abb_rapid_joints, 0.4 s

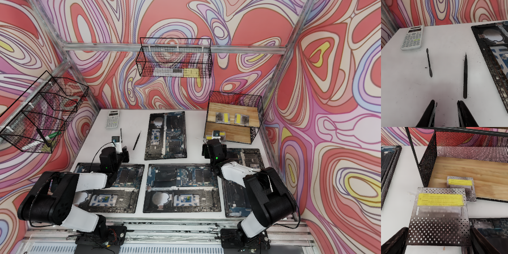R joints 23 93 42 16 19 14, 410 -189 89, 84 -1 -55, -2 -100 0, 77. L joints -5 89 23 41 -10 2, 389 303 80, 90 11 -42, 8 -99 -8, 24. Camera -85 -71 846, 64 1 -77, 2 -100 1
T_ROB_R: MoveAbsJ [23.2,93.4,41.7,15.7,19.4,14.1], vmax, fine, tool0;
T_ROB_R: g_MoveTo 77.3;
T_ROB_L: MoveAbsJ [-4.6,88.6,23.5,40.6,-10.0,1.6], vmax, fine, tool0;
T_ROB_L: g_MoveTo 24.4;

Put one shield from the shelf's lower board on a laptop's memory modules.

T_ROB_R: MoveAbsJ [34.1,99.2,48.6,10.7,27.8,21.7], vmax, fine, tool0;
T_ROB_R: g_MoveTo 67.3;
T_ROB_L: MoveAbsJ [-5.1,91.1,37.4,22.9,8.8,-1.4], vmax, fine, tool0;
T_ROB_L: g_MoveTo 0.0;
